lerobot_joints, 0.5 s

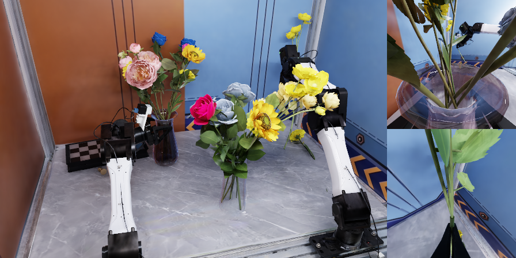R joints -6 141 149 -49 30 13, 613 -455 248, 61 -56 -56, -61 -78 13, 4. L joints -3 150 97 81 72 -28, 546 119 161, 23 -96 14, -97 -23 1, 69. Camera -512 271 721, 85 -21 -48, -24 -97 0
{"right_j1.pos": -5.6, "right_j2.pos": 140.7, "right_j3.pos": 149.5, "right_j4.pos": -49.2, "right_j5.pos": 30.0, "right_j6.pos": 13.1, "right_grip.pos": 5, "left_j1.pos": -3.1, "left_j2.pos": 149.6, "left_j3.pos": 97.1, "left_j4.pos": 80.7, "left_j5.pos": 72.1, "left_j6.pos": -28.3, "left_grip.pos": 73}

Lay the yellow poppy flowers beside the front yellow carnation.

{"right_j1.pos": -2.6, "right_j2.pos": 142.0, "right_j3.pos": 148.3, "right_j4.pos": -69.4, "right_j5.pos": 41.7, "right_j6.pos": 20.9, "right_grip.pos": 0, "left_j1.pos": -3.1, "left_j2.pos": 149.7, "left_j3.pos": 96.8, "left_j4.pos": 79.0, "left_j5.pos": 72.6, "left_j6.pos": -26.8, "left_grip.pos": 58}
